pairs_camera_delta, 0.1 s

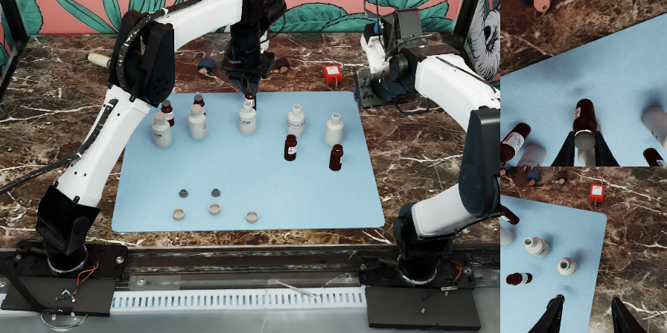R 229 -139 1103, -15 7 99, 98 -15 15, 47. L -1 -169 1248, 6 58 81, 95 21 -22, 19. Camera 862, 0 -69 -72

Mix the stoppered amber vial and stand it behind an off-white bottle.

R: position x=+0 y=+0 z=+0 rotation rx=-0.1 ry=+0.0 rz=+0.0 grip=-1 | L: position x=-2 y=+6 z=+9 rotation rx=+0.1 ry=-1.0 rz=+0.8 grip=-19
